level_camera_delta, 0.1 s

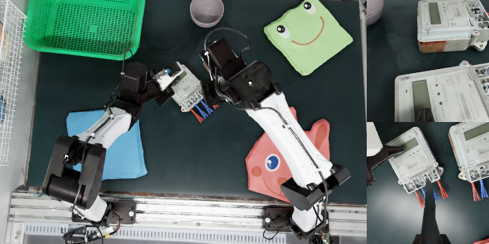R 81 732 186, -17 97 19, 95 11 28, 18. L -27 877 255, 69 56 46, 54 2 -84, 0. Camera 940, 0 99 13, 100 0 0

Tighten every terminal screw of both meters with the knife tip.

R505470492505499504482 L498509495496500502500
